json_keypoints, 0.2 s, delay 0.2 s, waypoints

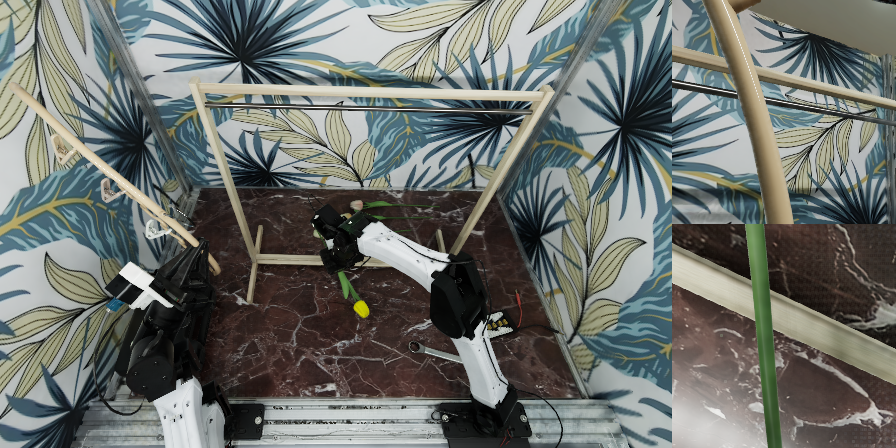R 367 32 93, 25 9 -96, 41 -91 2, 7. L 194 268 436, 69 -44 58, -56 -83 4, 7. Camera -109 60 881, 62 -2 -79, -1 -100 2
{"right": {"points": [337.1, 21.1, 208.3, 361.5, 44.6, 92.3, 372.6, 19.8, 92.8]}, "left": {"points": [111.1, 321.0, 366.8, 185.9, 257.2, 436.9, 201.1, 279.4, 435.7]}}

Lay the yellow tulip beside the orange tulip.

{"right": {"points": [389.3, -25.8, 251.9, 426.4, 0.2, 140.3, 421.3, -18.6, 136.0]}, "left": {"points": [111.1, 320.7, 365.8, 187.5, 260.0, 436.3, 198.8, 276.4, 435.4]}}
